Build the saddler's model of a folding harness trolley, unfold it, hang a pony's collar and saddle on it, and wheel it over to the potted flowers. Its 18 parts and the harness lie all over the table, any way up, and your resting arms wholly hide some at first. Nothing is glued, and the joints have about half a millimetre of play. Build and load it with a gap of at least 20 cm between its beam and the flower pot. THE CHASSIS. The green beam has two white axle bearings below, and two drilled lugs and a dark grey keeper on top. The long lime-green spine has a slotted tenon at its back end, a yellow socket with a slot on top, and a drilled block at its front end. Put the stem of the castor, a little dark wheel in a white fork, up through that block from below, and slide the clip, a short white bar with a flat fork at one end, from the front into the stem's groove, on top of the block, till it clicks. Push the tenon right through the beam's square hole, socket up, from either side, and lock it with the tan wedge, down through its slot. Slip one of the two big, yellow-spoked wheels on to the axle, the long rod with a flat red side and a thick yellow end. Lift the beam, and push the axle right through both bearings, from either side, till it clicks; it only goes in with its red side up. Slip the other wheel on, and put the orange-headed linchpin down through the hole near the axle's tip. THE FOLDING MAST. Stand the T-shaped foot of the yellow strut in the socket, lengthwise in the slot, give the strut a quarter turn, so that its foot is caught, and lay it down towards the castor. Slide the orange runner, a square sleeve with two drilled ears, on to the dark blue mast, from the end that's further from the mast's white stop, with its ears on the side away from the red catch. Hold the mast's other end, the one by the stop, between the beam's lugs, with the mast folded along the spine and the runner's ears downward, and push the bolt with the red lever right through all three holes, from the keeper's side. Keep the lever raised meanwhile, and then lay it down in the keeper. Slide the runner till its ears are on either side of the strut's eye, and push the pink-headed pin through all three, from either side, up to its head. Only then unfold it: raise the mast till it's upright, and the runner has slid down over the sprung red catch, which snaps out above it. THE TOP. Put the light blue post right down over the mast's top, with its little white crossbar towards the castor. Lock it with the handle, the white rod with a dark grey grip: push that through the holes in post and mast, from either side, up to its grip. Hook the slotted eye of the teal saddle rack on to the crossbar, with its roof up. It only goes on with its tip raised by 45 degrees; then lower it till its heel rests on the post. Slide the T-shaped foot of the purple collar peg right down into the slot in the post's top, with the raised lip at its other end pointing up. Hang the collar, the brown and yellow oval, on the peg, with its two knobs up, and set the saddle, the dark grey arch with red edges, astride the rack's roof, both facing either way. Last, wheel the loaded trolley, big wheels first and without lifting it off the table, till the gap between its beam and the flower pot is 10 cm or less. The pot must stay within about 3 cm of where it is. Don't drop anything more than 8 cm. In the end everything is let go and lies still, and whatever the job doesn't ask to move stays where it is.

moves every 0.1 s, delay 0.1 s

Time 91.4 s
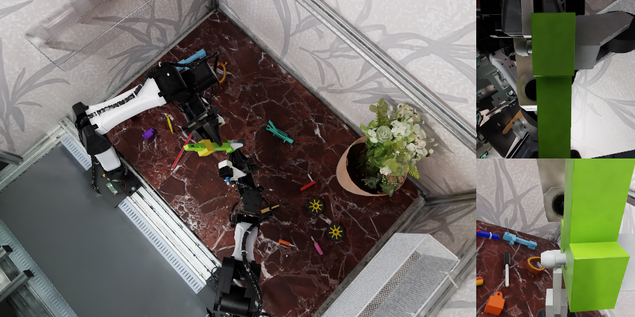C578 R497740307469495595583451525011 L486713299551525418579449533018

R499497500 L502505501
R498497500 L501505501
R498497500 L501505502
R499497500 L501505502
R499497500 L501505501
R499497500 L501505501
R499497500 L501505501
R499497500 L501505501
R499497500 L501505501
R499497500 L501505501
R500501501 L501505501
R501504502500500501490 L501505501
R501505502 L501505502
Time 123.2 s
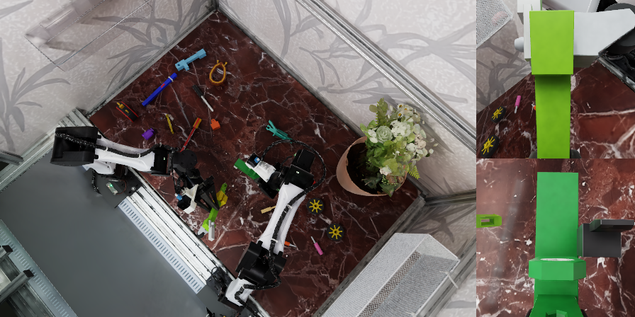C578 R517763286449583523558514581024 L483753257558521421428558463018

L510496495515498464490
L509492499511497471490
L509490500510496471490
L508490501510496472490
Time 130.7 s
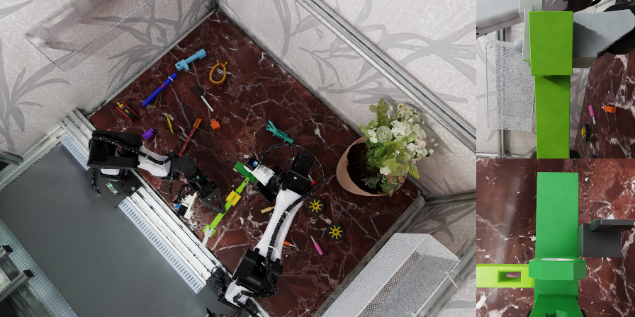C578 R516762283451584524560512579024 L489756256562501421490599493018

R498500499
R499500499
hold
R501500499
R503500500500501500490
R499500497
R495499493
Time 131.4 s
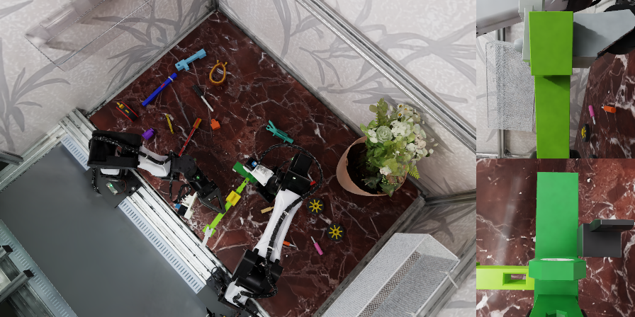C578 R516762282452584524559512580024 L489756256562501421490599493018

R493499490
R492498489
R493499492
R494499493
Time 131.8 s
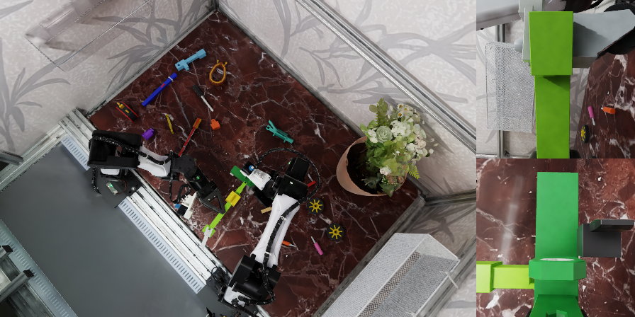C578 R513761278451584523559513579024 L489756256561501421489599493018

R497499497
R498499498
R498500499
R498500498
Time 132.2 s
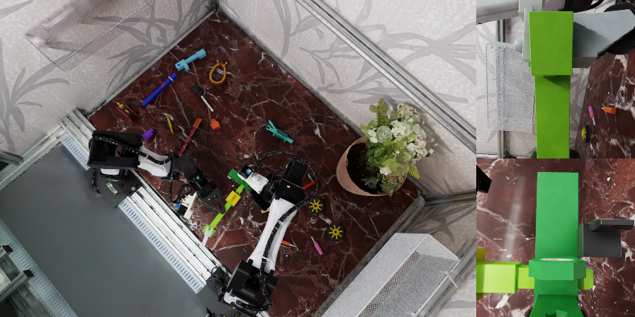C578 R511761276451584523560513579024 L489756256561501421490599493018

R497500498
R498500498
R498500498
R498500499
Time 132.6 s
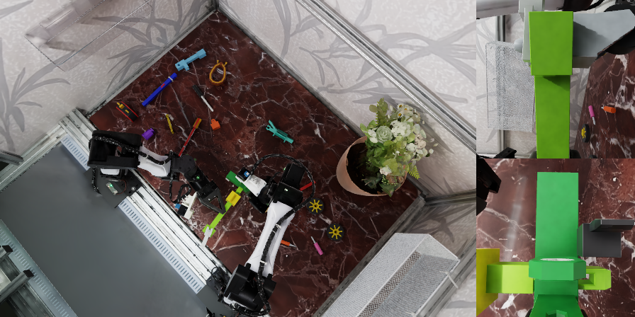C578 R510761274451584523560512579024 L489756256562501421490599493018

hold
hold
hold
hold
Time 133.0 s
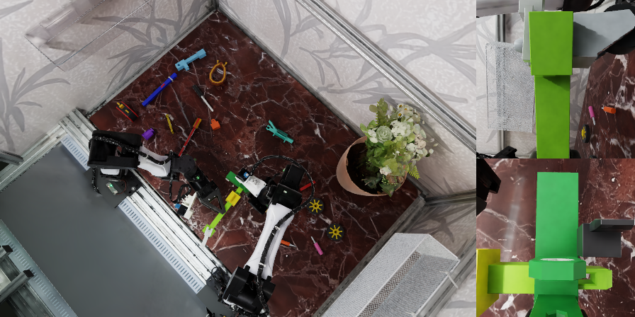C578 R510761274452584524560511579024 L489756256561501421490599493018

R500500500 L500500500500499500521
R501500501 L500500500500499500521
L500500500500499500518
hold
L495501503
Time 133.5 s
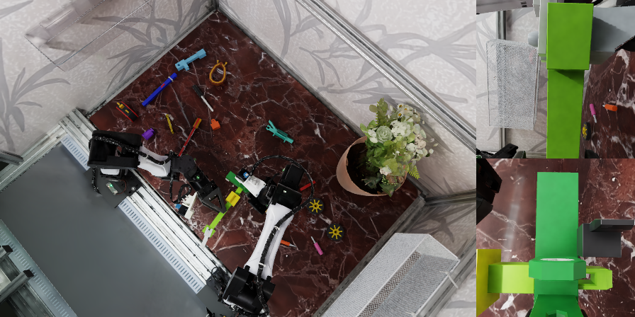C578 R510761274452584524560511579024 L489756256563501422490599493037

L492501507
L490501509
L491499507
L491496504
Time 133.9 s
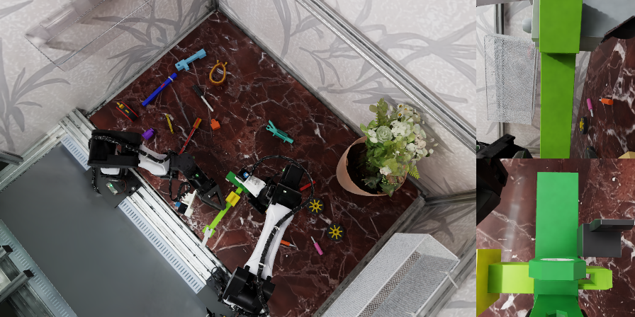C578 R510761274452585524560511579024 L489757259564502424489599493037

L490496503500503499500
R501500502 L489498505
R501500502 L488498505
R501500502 L489498504500503500500
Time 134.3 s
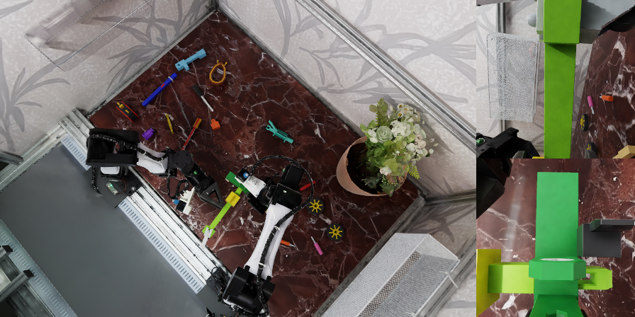C578 R510761274452585524560512579024 L488756261565501424490599493037

R501500502 L491498501500503500500
R500500502 L493498499500503500500
L493499498500503500500
L494499498
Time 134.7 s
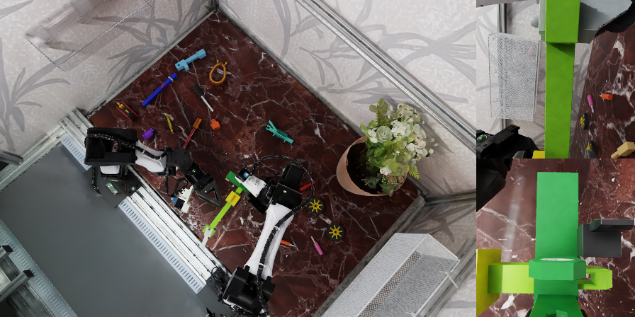C578 R510760274452585524560511579024 L487756262564501424490599493037

L494499498
L494499498
L495499499
L497500499
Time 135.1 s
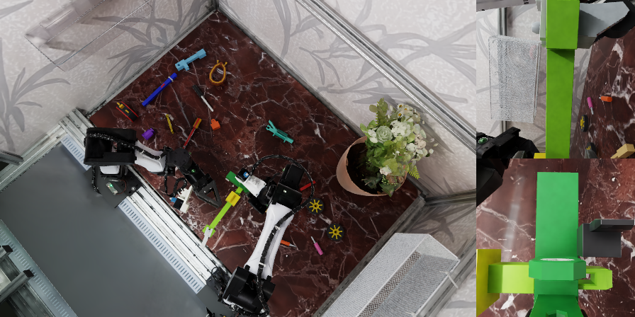C578 R510761274452585524560512579024 L485756262563501423490599493037

hold
hold
hold
hold
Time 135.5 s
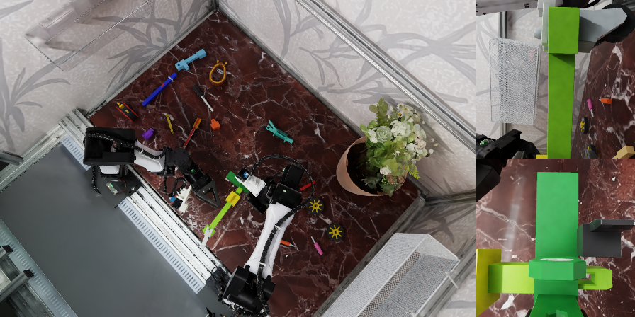C578 R510761274452585524560512579024 L485756262562501422490599493037

R509497492
R517495484500501500490
R527495474500502499490
R531497467499502499490
R527497466
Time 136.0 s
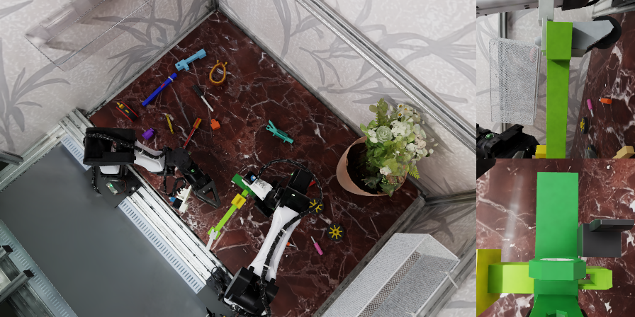C578 R516761271453584526562512577024 L485756262562501422490599493037

R526504468499501498490
R526511471498501498490
R525516474497501498490
R514521492497501498490
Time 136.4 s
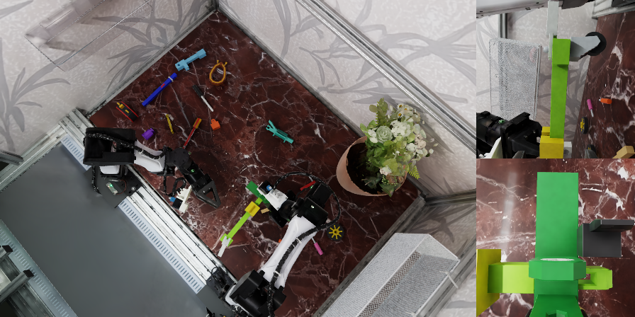C578 R527762264454584529566510575024 L485756262562501422490599493037

R502529509496501498490
R495535521495502499490
R488534528495503499490
R486530531495504499490
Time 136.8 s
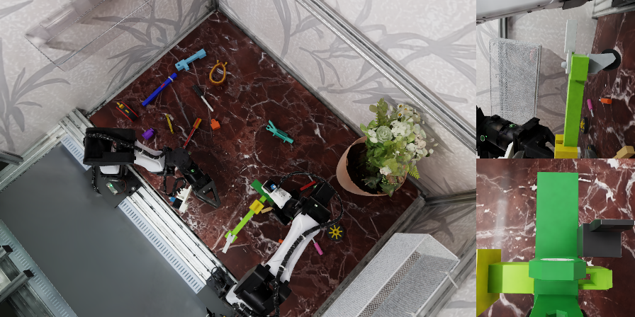C578 R529768268455584530566509574024 L485756262562501422490599493037

R485525531496505498490
R484522532496506498490
R484519535497506498490
R485517536498506497490
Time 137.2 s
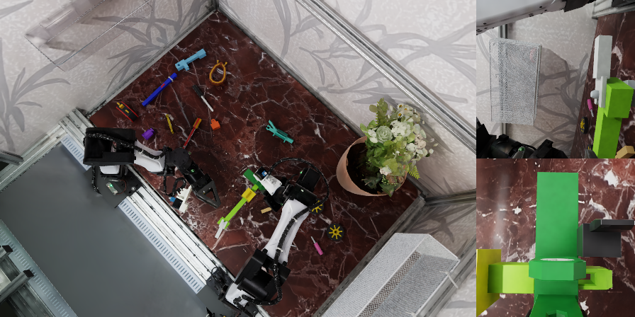C578 R523775278454584529567512573024 L485756262562501422490599493037

R486515537499506496490
R488512534499506496490
R491510530499505496490
R496507522499505496490
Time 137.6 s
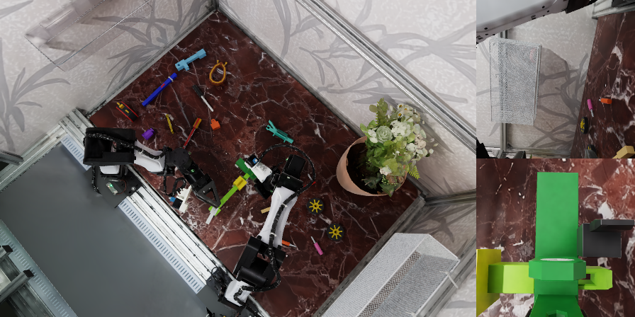C578 R516779289454584529569513571024 L485756262562501422490599493037

R498508517500504495490
R499508514500504495490
R499509514500503495490
R500511511500503496490
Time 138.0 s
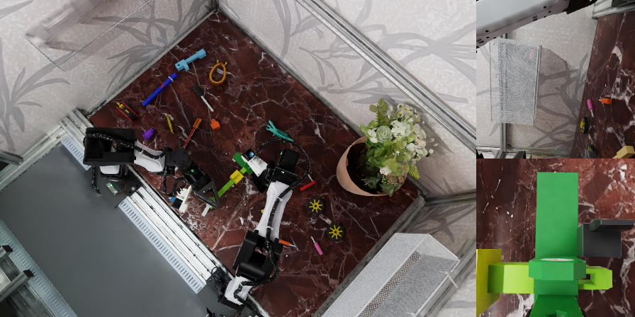C578 R513781293455585529571513570024 L485756262562501422490599493037

R503511508500502496490
R505511506501502495490
R505511505501502495490
R504511503500501495490
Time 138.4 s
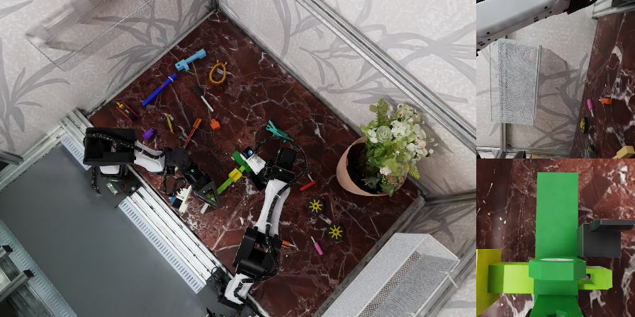C578 R513783295455585529571514569024 L485756262562501422490599493037

R503513501499501496490
R503514499498501496490
R503513499499501496490
R502510499499501496490
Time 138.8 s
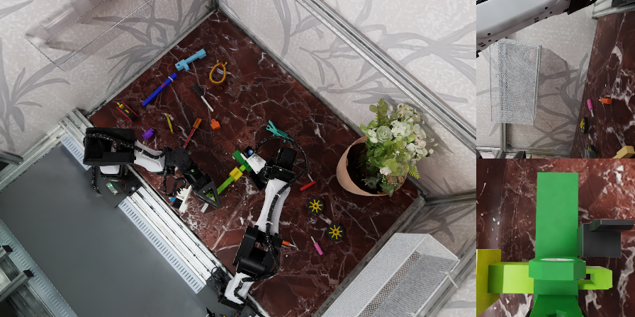C578 R513784296456585530571513569024 L485756262562501422490599493037

R502509498499501496490
R502508498499501496490
R502508498498501496490
R502506498499501497490
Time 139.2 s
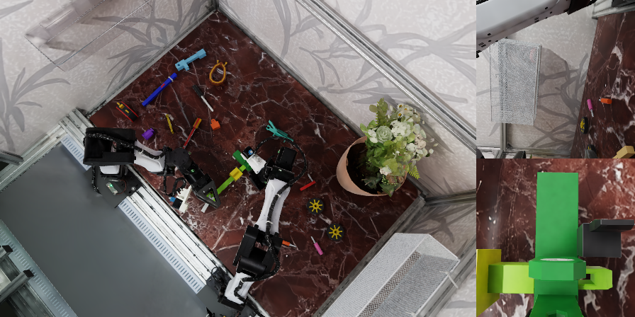C578 R513785296457585530572512569024 L485756262562501422490599493037

R501503500
R501502500
R501502500
R501502500
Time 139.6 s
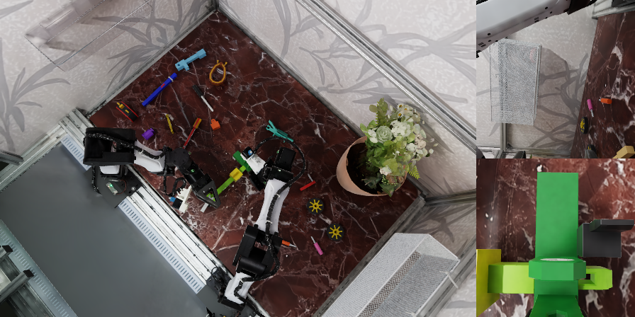C578 R513786296458586530572512568024 L485756262562501422490599493037

R501502500
R501502500
R501502499
hold
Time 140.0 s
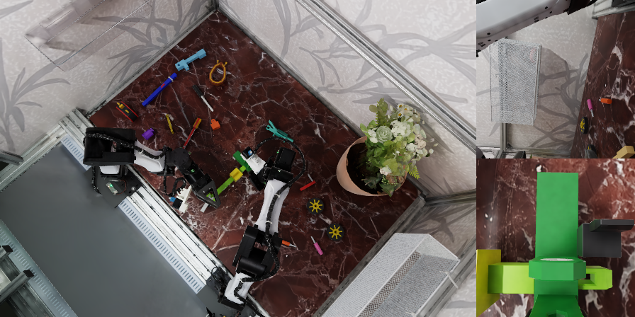C578 R513786296458586530573512568024 L485756262562501422490599493037

hold
hold
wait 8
R501501500499500499521
R501501500499500499521
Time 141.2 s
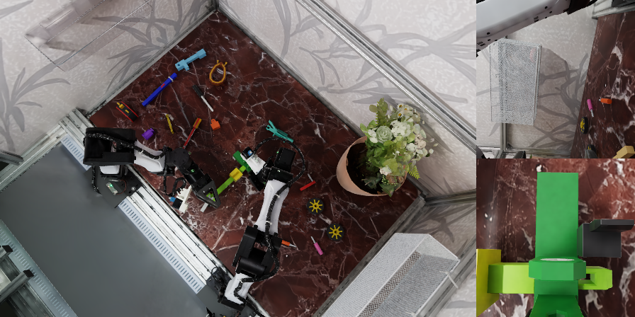C578 R513786296458586530573511568024 L485756262562501422490599493037

R501501500499500500519
R499500498
R498500498
R498500498
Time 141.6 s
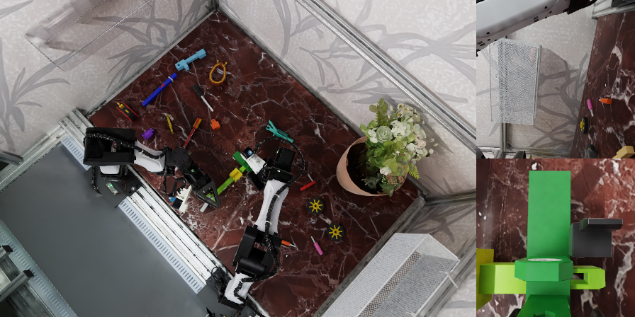C578 R514787296460586531573509568043 L485756262562501422490599493037

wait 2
R502495498
R506489497
R509484497
R509481497
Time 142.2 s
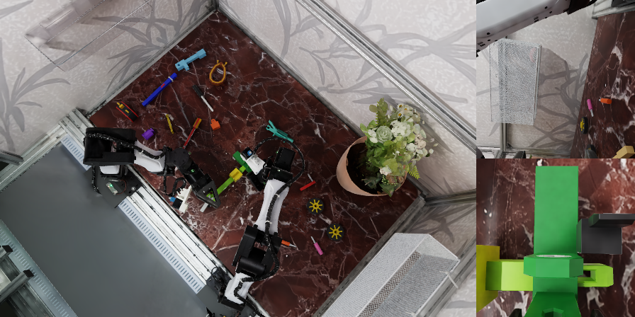C578 R514786295459587529572511568043 L485756262562501422490599493037

R509480496501501500500
R508479496501502500500
R507477496500506501500
R508475496498510500500
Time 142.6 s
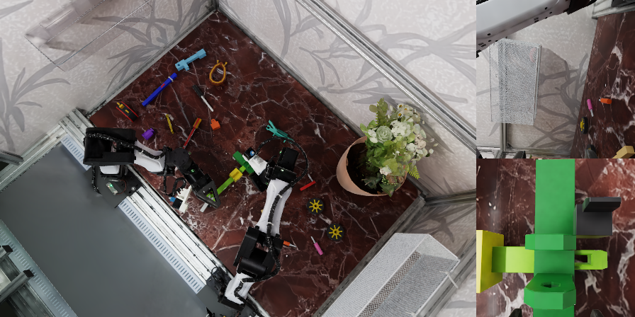C578 R515785293459587527572514568043 L485756262562501422490599493037

R510473495495516500500
R512470494493520500500
R515470491492524499500
R516472489491525498500
